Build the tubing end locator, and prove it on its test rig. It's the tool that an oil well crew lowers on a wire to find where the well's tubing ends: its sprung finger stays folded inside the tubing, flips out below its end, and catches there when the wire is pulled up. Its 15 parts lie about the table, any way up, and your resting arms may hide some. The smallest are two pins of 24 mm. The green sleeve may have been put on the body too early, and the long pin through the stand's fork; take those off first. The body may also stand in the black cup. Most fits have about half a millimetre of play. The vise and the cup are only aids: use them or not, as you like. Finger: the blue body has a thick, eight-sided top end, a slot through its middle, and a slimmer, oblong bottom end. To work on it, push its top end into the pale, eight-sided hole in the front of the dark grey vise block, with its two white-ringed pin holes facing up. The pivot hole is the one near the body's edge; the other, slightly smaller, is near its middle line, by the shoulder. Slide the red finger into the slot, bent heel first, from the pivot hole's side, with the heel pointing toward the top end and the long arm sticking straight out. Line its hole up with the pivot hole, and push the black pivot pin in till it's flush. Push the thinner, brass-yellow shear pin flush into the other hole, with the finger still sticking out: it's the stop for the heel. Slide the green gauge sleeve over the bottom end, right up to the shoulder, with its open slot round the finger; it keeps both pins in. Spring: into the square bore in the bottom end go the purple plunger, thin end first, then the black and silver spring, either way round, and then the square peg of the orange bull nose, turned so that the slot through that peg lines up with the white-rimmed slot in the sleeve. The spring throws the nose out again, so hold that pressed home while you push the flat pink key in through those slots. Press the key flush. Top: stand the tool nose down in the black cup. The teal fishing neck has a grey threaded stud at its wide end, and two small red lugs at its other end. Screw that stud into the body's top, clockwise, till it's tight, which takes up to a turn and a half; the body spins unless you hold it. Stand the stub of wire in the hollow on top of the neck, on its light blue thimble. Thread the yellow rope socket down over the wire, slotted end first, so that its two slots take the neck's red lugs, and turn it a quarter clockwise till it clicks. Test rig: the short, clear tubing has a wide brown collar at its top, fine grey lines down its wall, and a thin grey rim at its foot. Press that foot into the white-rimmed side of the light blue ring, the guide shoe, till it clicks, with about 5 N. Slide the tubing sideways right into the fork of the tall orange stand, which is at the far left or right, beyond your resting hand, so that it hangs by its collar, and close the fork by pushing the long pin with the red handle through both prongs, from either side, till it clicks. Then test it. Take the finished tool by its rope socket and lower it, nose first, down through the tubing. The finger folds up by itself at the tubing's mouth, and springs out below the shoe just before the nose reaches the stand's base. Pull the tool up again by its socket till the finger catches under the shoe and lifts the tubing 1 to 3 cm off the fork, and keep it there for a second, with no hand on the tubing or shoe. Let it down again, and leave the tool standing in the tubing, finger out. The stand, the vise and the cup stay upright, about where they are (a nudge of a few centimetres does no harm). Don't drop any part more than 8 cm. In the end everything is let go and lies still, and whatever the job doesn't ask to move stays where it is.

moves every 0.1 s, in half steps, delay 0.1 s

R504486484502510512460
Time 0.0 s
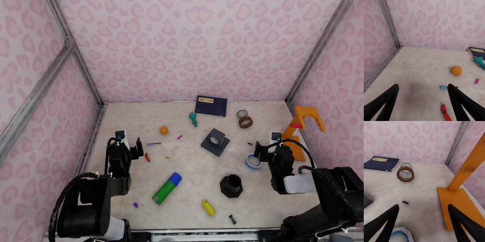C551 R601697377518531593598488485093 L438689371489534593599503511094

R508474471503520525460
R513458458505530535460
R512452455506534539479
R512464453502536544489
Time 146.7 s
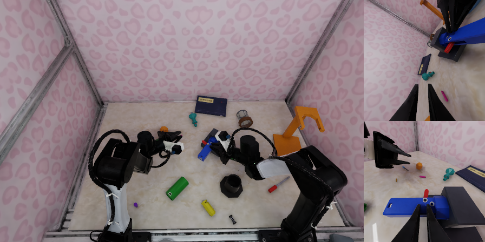C551 R533698372427533560563498578012 L494688384578511562520589460020

R556450490511510505500 L485490509447486481500
R569458494511516505500 L484494507447486481500
R577460497513520505500 L485496505449486482500
R559454503516516504500 L485496505458488485500
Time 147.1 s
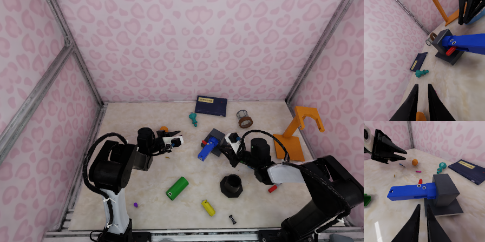C551 R544697368432536564569500572012 L494689384576520562529575440020

R559450504517516505500 L484492507463486485500
R567452506517518505500 L484488508465486486500
R573456501517520505500 L484486507467486486500
R577454501518522503500 L482484508468486487500
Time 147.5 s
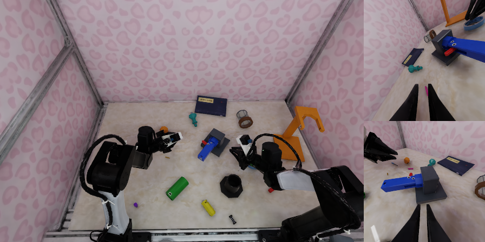C551 R554697367439536570575500566012 L493692384575528561535561429020

R571454501518520503500 L483484506468486487500
R566454501518518503500 L483484506470486488500
R548456504516512502500 L485482505478488491500
R521460506514504502500 L485482505472486489500
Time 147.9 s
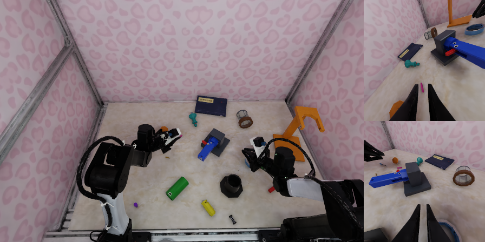C551 R570696365451535580585499553012 L492693384573535559543544421020

R501460509514498502500 L483484504467482486500
R493462508514494502500 L479484504458480485500
R494460509516496502500 L478486502455478484500
R494458510517496500500 L478488502453476483500
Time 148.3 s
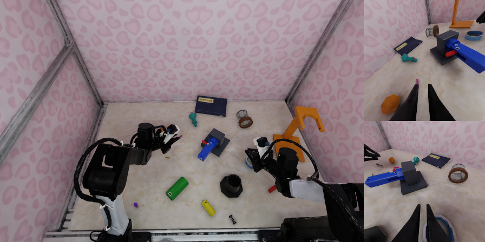C551 R572696365453535581586500551012 L490694383571542557550527418020

R495458511517496500500 L479492498450476484500
R495460511517496500500 L480494496450474484500
R496468509514496502500 L478494495450474484500
R498474510511498500500 L478494495451472487500
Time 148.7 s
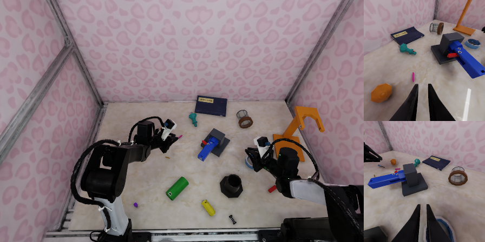C551 R572694365451533581586499552012 L489696382568551552560502420020

R499480508509500499500 L478494495451472487500
R499486508 L478492495451470487500
R501490507 L479492494451470487500
R502494505 L478492491451468487500
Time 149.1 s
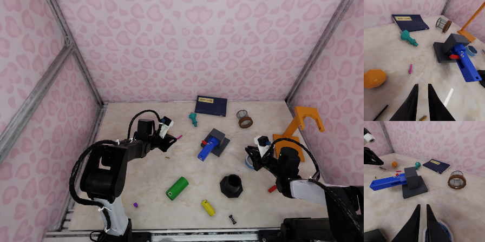C551 R571691366451530582585497553012 L487698381565560546569479430020

R503500503 L480492492453468489500
L481490492467476491500
L486486497481484494500
L487484499493492497500
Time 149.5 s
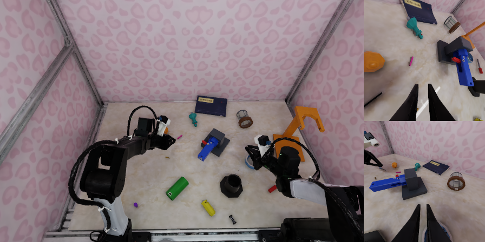C551 R571691366451529582585496553012 L486699379563566541575463445020

L490480503
L491478505
L491476507
L493478506
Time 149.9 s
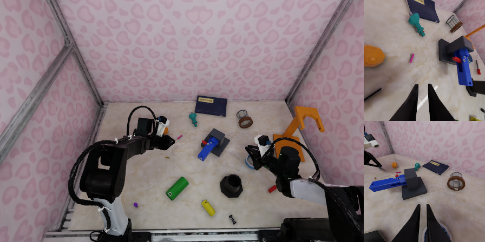C551 R571691366451529582585496552012 L485699378562568539576459449020

L496480505
L499490502
hold
hold
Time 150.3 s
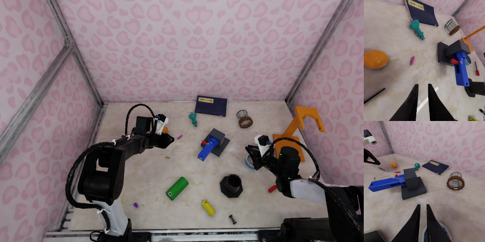C551 R572691367451529582585496552012 L485696379562567541576460449020

L497508497486492498500
L494512493472482495500
L490514492459476494500
L490522487453472494500
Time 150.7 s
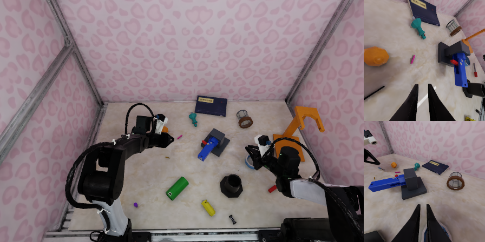C551 R572691367451529582585496552012 L484696379561568540578456455020

L487528484448470494500
L487538480445468493500
L486544477442466494500
L486550475439466495500
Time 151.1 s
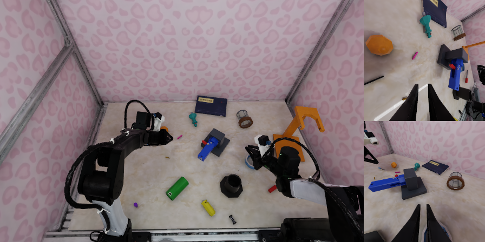C551 R572691367451529582585496552012 L484694378559573534581446475020

L486552475439464497500
L487550473441464497500
L487548473440464499500
L488548471440464499500
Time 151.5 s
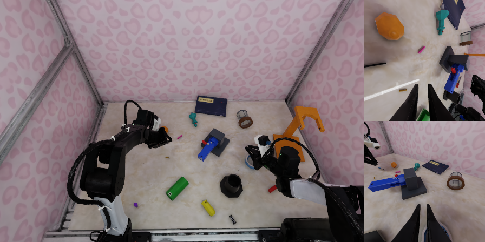C551 R572691367451529582585496552012 L483696376557578526581441502020

L488548471442462500500
L488548467441462502500
L486548464440462504500
L488546467440462504500
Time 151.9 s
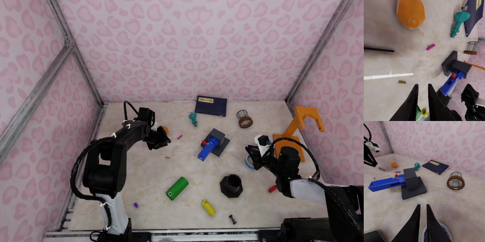C551 R572691367451529582585496552012 L482697375554582518577443529020

L488546465440460504500
L488546461439460506500
L489546459439460507500
L489544459439460507500
